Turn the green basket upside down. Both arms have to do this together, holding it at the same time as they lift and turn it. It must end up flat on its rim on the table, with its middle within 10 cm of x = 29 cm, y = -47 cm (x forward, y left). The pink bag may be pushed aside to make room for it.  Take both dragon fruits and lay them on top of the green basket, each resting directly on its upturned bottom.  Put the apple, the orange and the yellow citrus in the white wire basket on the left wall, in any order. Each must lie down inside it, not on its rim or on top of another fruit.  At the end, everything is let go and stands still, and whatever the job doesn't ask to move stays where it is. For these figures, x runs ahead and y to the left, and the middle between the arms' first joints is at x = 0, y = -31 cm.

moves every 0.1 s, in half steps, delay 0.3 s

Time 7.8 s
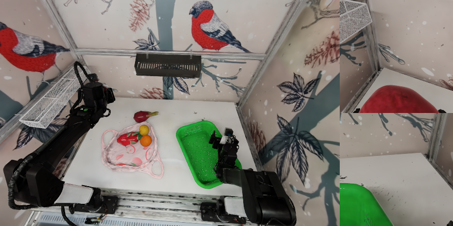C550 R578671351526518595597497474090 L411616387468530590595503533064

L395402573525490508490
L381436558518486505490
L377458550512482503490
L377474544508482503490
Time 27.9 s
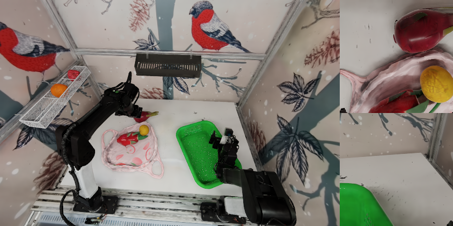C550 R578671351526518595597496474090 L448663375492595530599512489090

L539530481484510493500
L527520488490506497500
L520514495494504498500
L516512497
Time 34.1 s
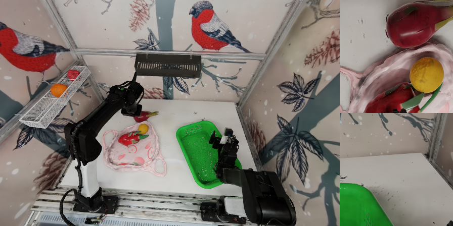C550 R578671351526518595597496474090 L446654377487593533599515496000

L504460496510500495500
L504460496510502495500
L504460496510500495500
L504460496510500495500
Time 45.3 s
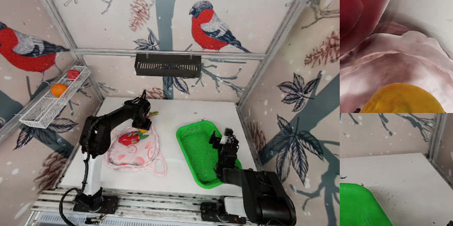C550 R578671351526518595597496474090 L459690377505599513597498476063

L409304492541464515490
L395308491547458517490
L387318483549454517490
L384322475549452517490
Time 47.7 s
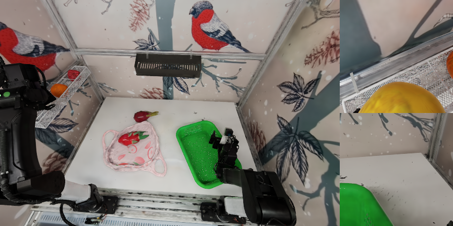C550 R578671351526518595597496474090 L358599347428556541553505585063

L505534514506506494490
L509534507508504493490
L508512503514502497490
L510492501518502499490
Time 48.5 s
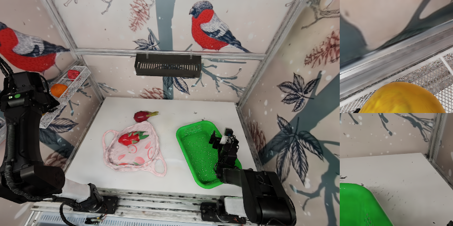C550 R578671351526518595597496474090 L356613349433562540554504584063

L504482502510504501490
L506482502508504501490
L506482502508504501490
L504484500506502502490
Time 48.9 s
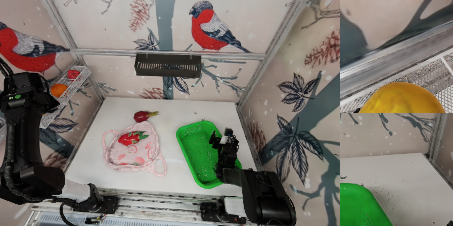C550 R578671351526518595597496474090 L356613349433562540553503584063

L500484500506500502490
L500486500
L500490502
L498492502
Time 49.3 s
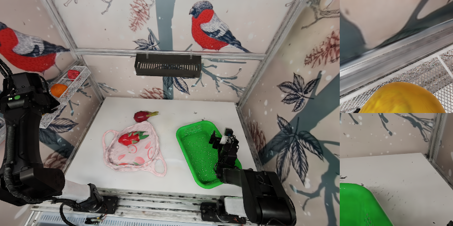C550 R578671351526518595597496474090 L357612349434562542555501584063

L498492500
L498492500
L500494500
L498494500
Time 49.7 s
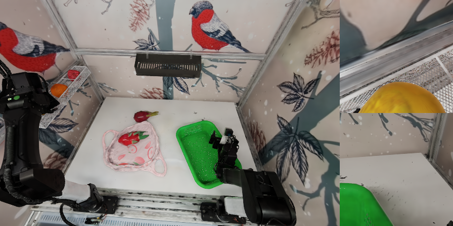C550 R578671351526518595597496474090 L357612349434561543555501584063

L498494500
L498494500
L500494500
hold
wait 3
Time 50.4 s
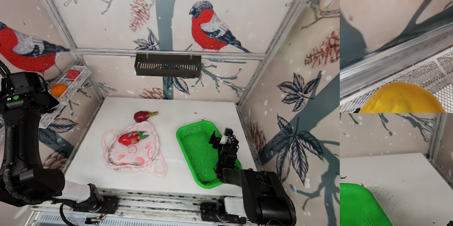C550 R578671351526518595597496474090 L357611350433561543555500584063

L498508500
L496514498496500500490
L496514500496500500528
L498516500496500500528
L498516498496500500524
L500518498
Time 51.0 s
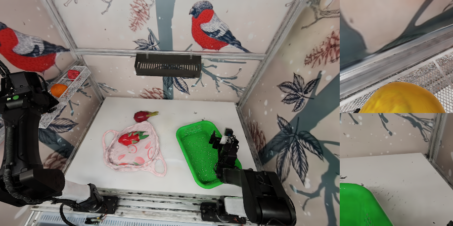C550 R578671351526518595597496474090 L357610350433560544555500584065

L500520496494500498500
L500520496492500499500
L513498489494500500500
L527478482494502502500
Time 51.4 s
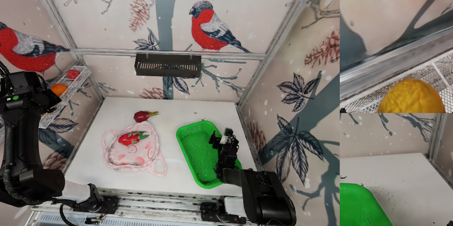C550 R578671351526518595597496474090 L356610350433559545555499584090

L554454464496504504500
L577432447498508504500
L610436429502516504500
L629454415500520502500
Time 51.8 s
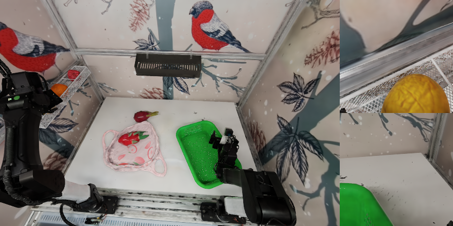C550 R578671351526518595597496474090 L359609350433560544556501583090

L644496433498526494466
L643532455493530488466
L634572499489530479482
L628590530486530473500
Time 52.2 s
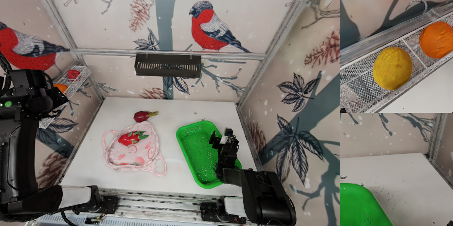C550 R578671351526518595597496474090 L382597340441554559569497572074

L627594548490528467500
L634594553491530460500
R500478506496498498500 L644590551493532456500
R501456514490498497500 L651586546493534454500
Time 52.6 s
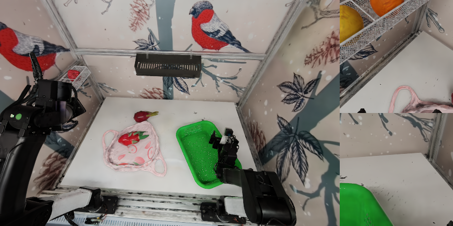C550 R578671351526518595597496474090 L404607342460562567582492557057

R504456538471492492495 L656586532493534454500
R508476556449488489495 L660586522489534455500
R510536555425484487494 L663586505487534455500
R507580544409480488494 L662584493483534455500
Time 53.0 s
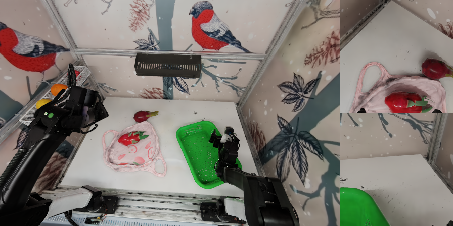C550 R578662354526516595597495475089 L425621348485571569588478541057

R505606522401476492494 L659584476479532457500
R505602508401474494494 L656582464477532457500
R501582488406470500494 L651582448473532460500
R498568474410468504494 L646584436471532462500
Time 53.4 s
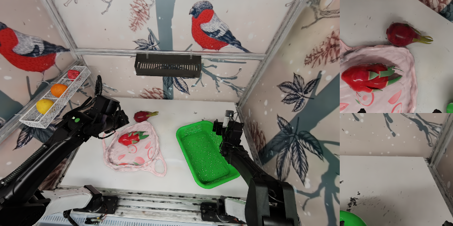C550 R581661366521543588597482485081 L449635346513576564589463526057

R493558454410466510494 L639582421468532464500
R490552439411466514494 L632582409466532466500
R483538421411466520494 L622578396462530468500
R478528407411466526494 L613576388460530471500
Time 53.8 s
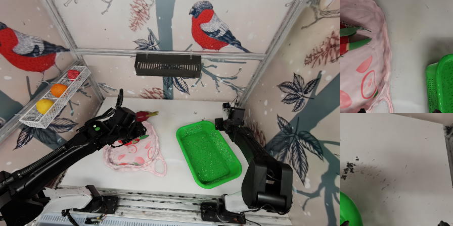C550 R583666369514570570598479502074 L468647338533579551586453517057

R476518401420470527494 L595568390460528475500
R471512398426472529494 L579562397463526478500
R470510406440478526494 L559546418469518484500
R473506418451482523494 L546534437475514488500
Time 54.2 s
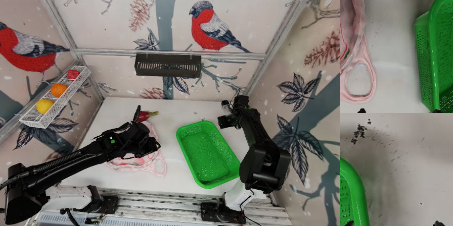C550 R584666364500592539597490524065 L487661319553580527582443511057

R478506433463488520494 L531522460481508491500
R483504449473492516494 L520518473486506495500
R486504463479496513494 L513516481490504499500
R486504473485496511495 L507516486490502501500
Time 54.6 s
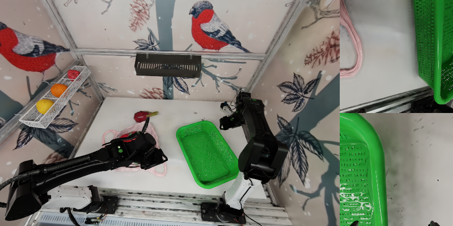C550 R583665355489598519595504532057 L494666309560579514578438510057

R489504479487498509500 L505516488492502503500
R491504481489498509500 L501518490492502503500
R491504483491500509500 L501518490492502503500
R493504484492500507500 L501518490492502503500
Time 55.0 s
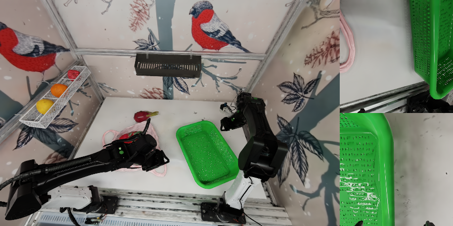C550 R582665353487598515594507534050 L495666308562577513577437511057

R495502488494500504500 L501514492492502503500
R497502492 L502508494
L500504496
hold
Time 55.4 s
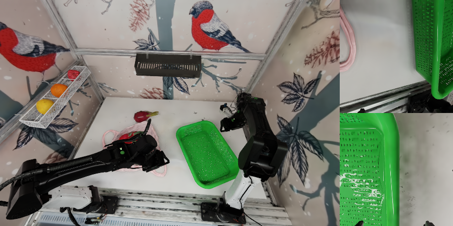C550 R581665352485598512594511534050 L495668307562578511577437512057

hold
hold
hold
R499518516506500498500
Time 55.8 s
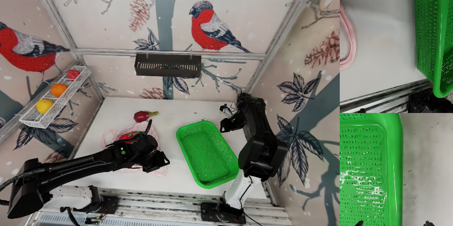C550 R581665351484598510593512533050 L496668307562578509577438512057

R500538530512502497500
R494564526508502497500
R485580519
R485576517504502498500
R485568519
R485560519504500498500
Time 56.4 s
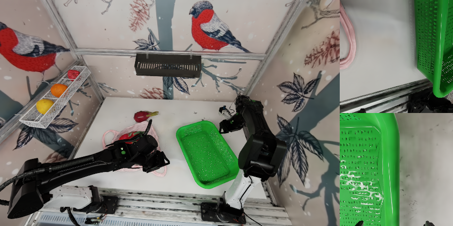C550 R581671352484598511594512533050 L496668307562578509577438512057

R485558513502500500500
R486550507498500500500
R486542503
R488526503
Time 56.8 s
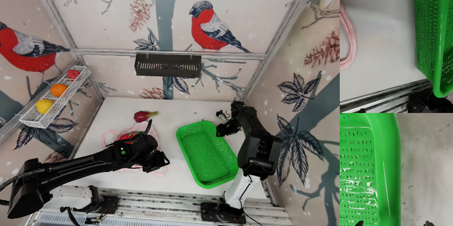C550 R579682353484598511594512533050 L496668307562578509577438512057

R488518499
R490512501
R492510499
R490510499498500500495
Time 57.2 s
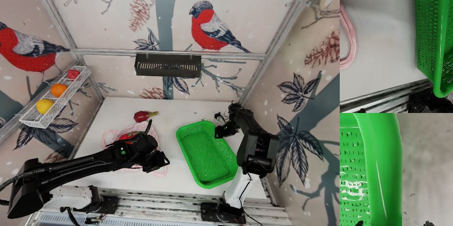C550 R579686353484598510593512533050 L496668307561578509577438512057

R490510497498500500495
R492510497498500500494
R496508496498500500494
R500502500500502498494
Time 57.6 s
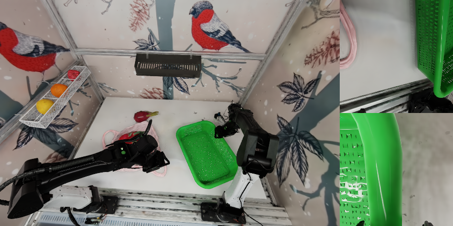C550 R578686354484598510593512533047 L496668307561578509577438512057

R502500500500500498494
R502500500500500498494
R502500498500500498494
R502500498500500498494
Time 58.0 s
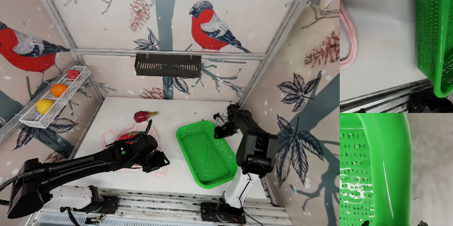C550 R577687353483598510594512533039 L496668307561578509577438512057

R502500500500500498494
R502498500500500498494
R502498502500500500494
R502498502500500500494
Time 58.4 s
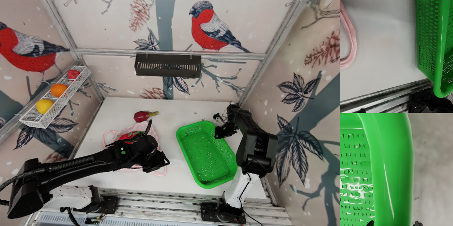C550 R577687353484598510594512533030 L496668307561578509577438512057

R500498502500500500494
R500498502502500500494
R502498502502500500494
R502498502502500500494
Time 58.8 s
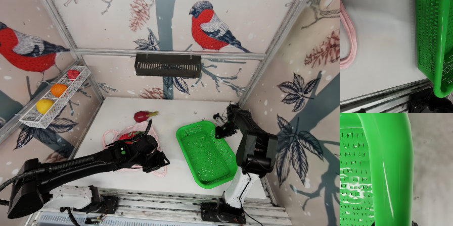C550 R577687353484598509594512533023 L496668307561578509577438512057

R502498502500500500495
R502498502500500500495
R502498502500500500507
hold
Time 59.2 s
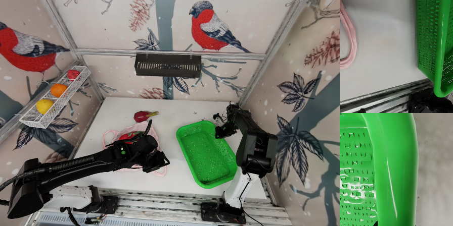C550 R577687353484598509594512533021 L496668307561578509577438512057

hold
hold
hold
hold
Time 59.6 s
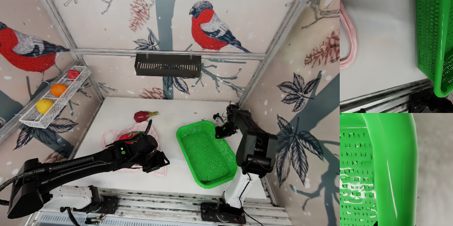C550 R577687353484598509594512533021 L496668307561578509577438512057

hold
hold
R506498500502512500500
R510498497504526500500
R513498481504540500500
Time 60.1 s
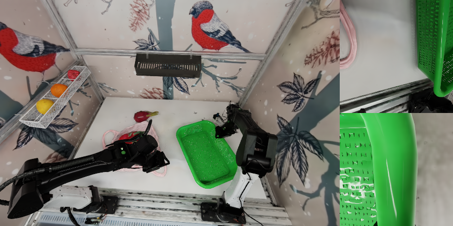C550 R577687353484598509594512533021 L496668307561578509577438512057

R518498467504550498500
R523498454504556498500
R527496454502558496500
R529496452502560494500
R531496450502560494500
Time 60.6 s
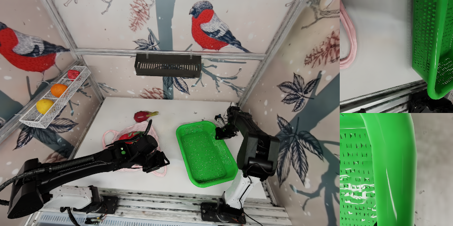C550 R577687349483598512597514517020 L496668307561578509577438512057

R530496444501562492500
R532496442499562492500
R530498440499560492500
R528498440499556492500
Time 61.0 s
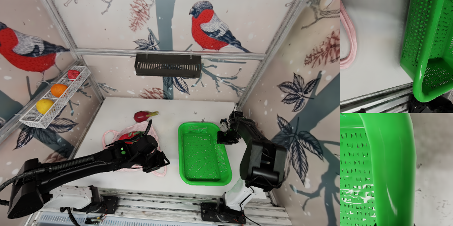C550 R577687342486598515599515493020 L496668307561578509577438512057

R525500446499546492500
R521500455499536492500
R520502467499526492500
R518502475499520492500
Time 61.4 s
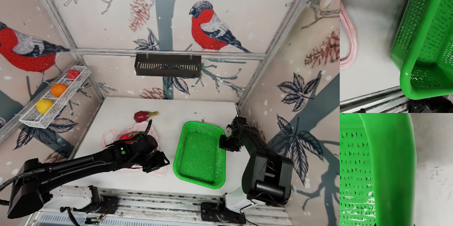C550 R578686334490598518594515470020 L496668307561578509577438512057

R517502481499514492500
R517502485499512492500
R517502485499510490500
R517502485499510490500
